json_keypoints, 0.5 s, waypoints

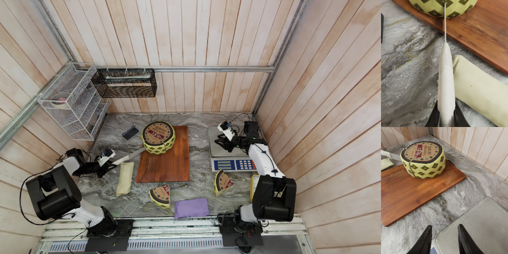R 367 -225 197, 50 71 -50, 82 -58 -1, 31. L 293 350 72, 45 -56 -70, -78 -63 0, 16. Camera -114 -66 890, 63 -2 -77, -2 -100 0
{"right": {"points": [307.1, -310.2, 257.5, 345.9, -210.7, 197.2, 387.2, -240.0, 196.7]}, "left": {"points": [238.8, 416.7, 155.8, 278.7, 338.7, 71.9, 306.3, 361.0, 71.8]}}

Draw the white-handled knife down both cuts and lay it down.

{"right": {"points": [306.9, -310.1, 257.6, 346.2, -210.9, 197.3, 386.8, -239.9, 196.7]}, "left": {"points": [238.4, 419.3, 145.6, 282.3, 346.4, 60.4, 297.9, 358.9, 60.2]}}
